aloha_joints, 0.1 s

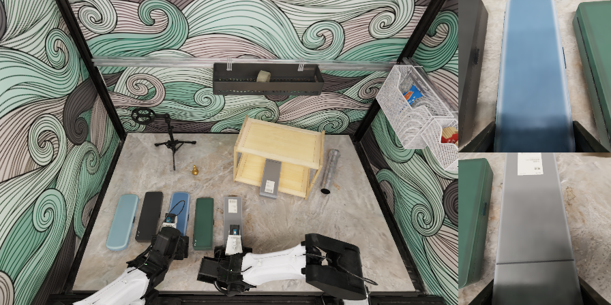R joints 80 116 67 -31 44 78, 180 46 31, 70 0 -71, -2 -100 -3, 70. L joints -25 51 4 -1 -17 -16, 220 252 20, 70 -2 -72, -4 -100 -2, 75. Camera -121 67 899, 64 -1 -76, 0 -100 1
[-0.441, 0.889, 0.066, -0.021, -0.291, -0.276, 0.79, 1.392, 2.024, 1.177, -0.546, 0.762, 1.359, 0.73]

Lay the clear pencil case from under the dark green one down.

[-0.437, 0.904, 0.064, 0.002, -0.290, -0.294, 0.35, 1.394, 2.070, 1.182, -0.533, 0.759, 1.339, 0.30]
